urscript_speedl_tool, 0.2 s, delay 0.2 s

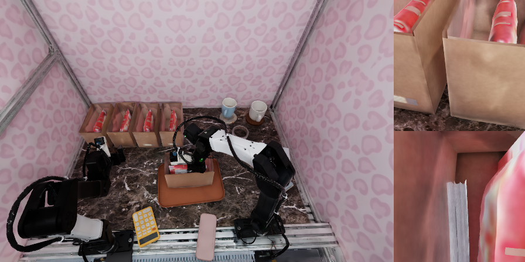R -24 766 366, -37 91 -18, -10 16 98, 6. L -404 769 480, -19 36 91, 98 -1 21, 94. Camera 881, 1 79 61, 100 -1 0

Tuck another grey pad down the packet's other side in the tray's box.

speedl(in_tool([0.000, -0.002, 0.001, 0.00, 0.00, 0.00]), a=5) # right
rq_move(250) # right
speedl(in_tool([0.000, 0.000, 0.000, 0.00, 0.00, 0.00]), a=5) # left
rq_move(0) # left
